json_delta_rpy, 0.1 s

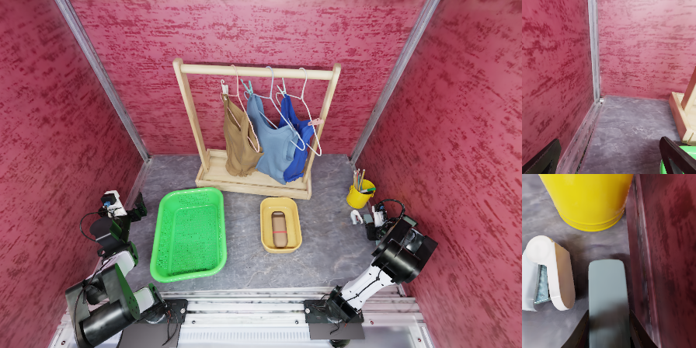R 323 -548 19, 68 -7 -73, 0 -100 9, 34. L 332 451 207, 98 21 -2, 21 -98 1, 92. Camera -120 -26 899, 64 -3 -77, 0 -100 3

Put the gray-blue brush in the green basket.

{"right": {"position": {"x": -2.9, "y": 1.5, "z": 10.1}, "grip": 0.19}, "left": {"grip": 0.97}}
